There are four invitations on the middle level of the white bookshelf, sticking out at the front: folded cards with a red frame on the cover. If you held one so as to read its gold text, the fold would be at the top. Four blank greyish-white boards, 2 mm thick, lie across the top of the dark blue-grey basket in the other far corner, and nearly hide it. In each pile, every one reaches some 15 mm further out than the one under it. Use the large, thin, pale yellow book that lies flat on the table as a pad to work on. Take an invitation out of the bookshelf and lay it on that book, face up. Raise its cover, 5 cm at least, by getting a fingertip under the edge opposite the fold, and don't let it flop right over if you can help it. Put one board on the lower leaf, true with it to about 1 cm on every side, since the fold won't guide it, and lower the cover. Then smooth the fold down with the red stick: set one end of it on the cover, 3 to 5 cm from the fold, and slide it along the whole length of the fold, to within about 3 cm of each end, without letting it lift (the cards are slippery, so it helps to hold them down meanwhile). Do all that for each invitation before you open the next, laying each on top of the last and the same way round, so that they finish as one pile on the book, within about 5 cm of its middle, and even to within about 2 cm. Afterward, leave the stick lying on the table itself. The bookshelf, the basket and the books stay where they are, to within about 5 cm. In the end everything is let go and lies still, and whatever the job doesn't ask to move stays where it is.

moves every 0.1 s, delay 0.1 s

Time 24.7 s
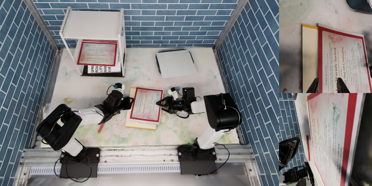C563 R523733351411543516542590492052 L485727358555561557581444483026

L498505501499500503500
L499503502
L500503502
L500503501
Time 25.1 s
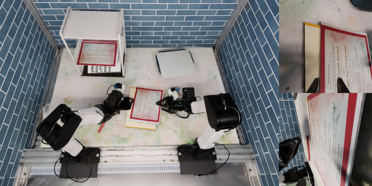C563 R523733351411543516542590492052 L484728358553563557582445483026

L499504500
L499504499
L499502500
hold
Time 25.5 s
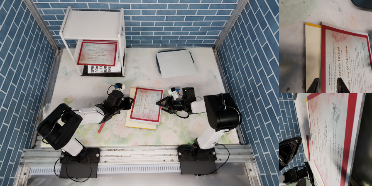C563 R523733351411543516542590492052 L484729358553564557583446484026

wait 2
L503501500500502504500
L507502499500503507500
L513502499500506513492
L517504497500508517492
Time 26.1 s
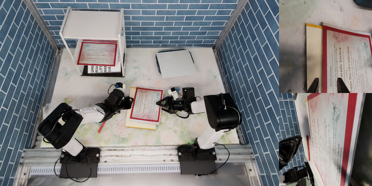C563 R523733351411543516542590492052 L485729359551565556584449483025

L520506494500510520487
L517510492499511523492
L514512491497511524492
L512512492497512523500
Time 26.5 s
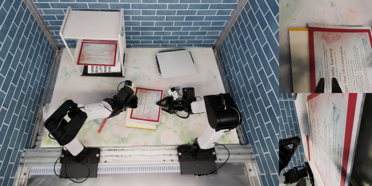C563 R523733351411543516542590492052 L493728360543574552590466473008

L508516491497510520493
L505521490497509517500
L500525489497506512500
L498525491498504508500
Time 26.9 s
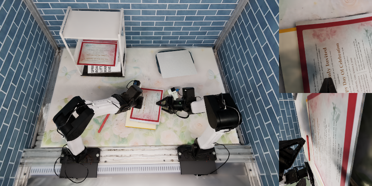C563 R523733351411543516542590492052 L496732359536581547591479466000

L498516494499502504500
L498514493
L498513492
L497514491
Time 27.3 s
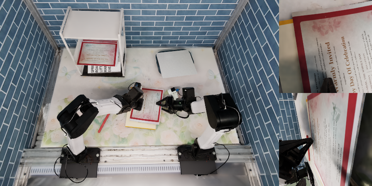C563 R523733351411543516542590492052 L496737358534583545592482464000

L498512492
L497514491
L495517489498501503500
L494520488498501503500
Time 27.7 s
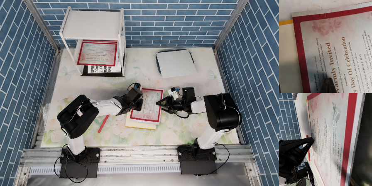C563 R523733351411543516542590492052 L496737359535581547591481464000

L493522487497501504500
L492523486496501504500
L492523485495501505500
L491523484495501506500
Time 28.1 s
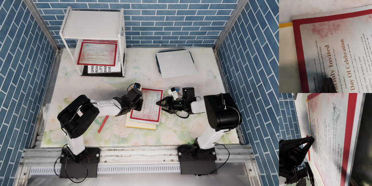C563 R523733351411543516542590492052 L496737359537579549591480464000

L491523484494501506500
L490522484494501506500
L490522484494501506500
L491522484494501506500
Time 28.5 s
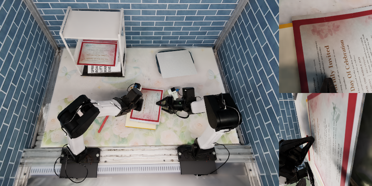C563 R523733351411543516542590492052 L496737359537578550591480464000

L490522484494501506500
L490522484493501506500
L490522484493501506500
L490522484493501506500
